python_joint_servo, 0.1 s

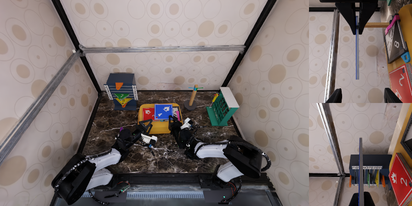R joints 54 88 29 61 36 89, 317 -46 201, 96 29 0, 1 0 -100, 5. L joints -33 69 15 53 13 91, 280 81 196, 70 -72 -2, -2 1 -100, 55. Camera -123 54 879, 64 0 -77, -1 -100 -1
right.servo_j([0.934, 1.539, 0.501, 1.058, 0.626, 1.553])
right.gripper.move(0.005)
left.servo_j([-0.571, 1.201, 0.256, 0.931, 0.224, 1.580])
left.gripper.move(0.055)

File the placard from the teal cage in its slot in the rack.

right.servo_j([0.928, 1.537, 0.501, 1.050, 0.618, 1.555])
right.gripper.move(0.000)
left.servo_j([-0.587, 1.370, 0.364, 1.025, 0.210, 1.584])
left.gripper.move(0.046)
